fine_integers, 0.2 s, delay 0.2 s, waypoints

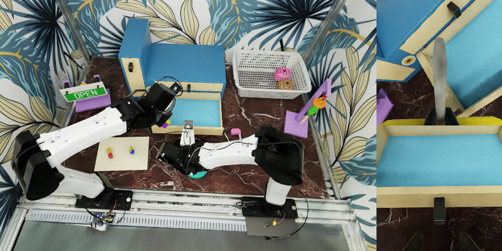R 226 9 79, 81 2 -58, 2 -100 1, 36. L 298 115 198, 72 -6 -69, -48 -76 -44, 7. Camera -173 6 848, 52 0 -86, 4 -100 2
22647,917,7912,-27875,-377,-14355,3595,29838,11503,19792,-25211,9691,-11154,732

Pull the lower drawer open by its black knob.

22693,918,7873,-27886,-487,-14271,3634,32085,8203,18005,-24354,14187,-7724,0
